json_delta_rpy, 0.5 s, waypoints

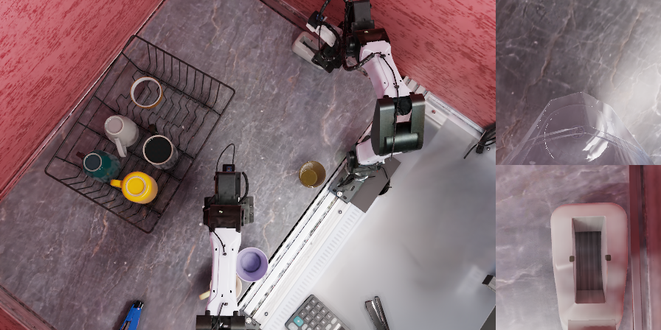R 274 -506 96, 47 1 -88, -2 -100 -2, 84. L 220 3 91, 9 -12 -99, -80 -60 0, 79. Camera 138 38 1352, 9 -12 -99, -80 -60 0

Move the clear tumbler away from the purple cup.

{"right": {"position": {"x": 2.0, "y": -8.0, "z": -1.4}, "rotation": {"roll": -1.0, "pitch": -2.0, "yaw": -0.3}, "grip": 0.90}, "left": {"position": {"x": -1.5, "y": -7.6, "z": -8.3}, "rotation": {"roll": -0.9, "pitch": -0.1, "yaw": -1.7}, "grip": 0.41}}
